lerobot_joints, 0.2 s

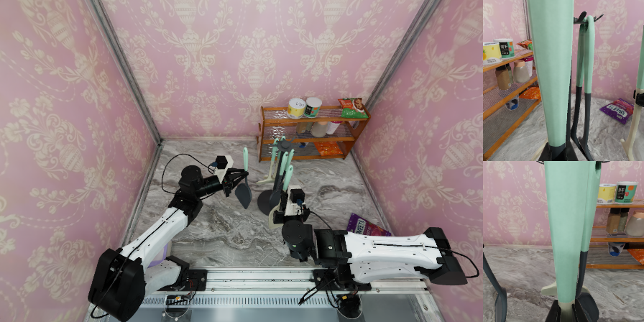R joints 82 63 47 -3 76 21, 202 -71 302, 99 8 -8, 8 -100 -2, 11. L joints -22 66 40 27 45 -1, 281 60 307, 38 -92 2, -92 -38 1, 11. Camera -125 67 877, 63 0 -78, 0 -100 -1
{"right_j1.pos": 81.7, "right_j2.pos": 63.3, "right_j3.pos": 47.1, "right_j4.pos": -3.5, "right_j5.pos": 76.4, "right_j6.pos": 20.6, "right_grip.pos": 11, "left_j1.pos": -22.0, "left_j2.pos": 65.9, "left_j3.pos": 40.1, "left_j4.pos": 26.8, "left_j5.pos": 44.7, "left_j6.pos": -1.4, "left_grip.pos": 11}

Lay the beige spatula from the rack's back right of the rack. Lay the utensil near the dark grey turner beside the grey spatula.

{"right_j1.pos": 76.8, "right_j2.pos": 57.1, "right_j3.pos": 46.7, "right_j4.pos": -22.1, "right_j5.pos": 68.5, "right_j6.pos": 34.8, "right_grip.pos": 0, "left_j1.pos": -19.3, "left_j2.pos": 62.6, "left_j3.pos": 45.4, "left_j4.pos": 5.6, "left_j5.pos": 41.4, "left_j6.pos": 0.1, "left_grip.pos": 0}
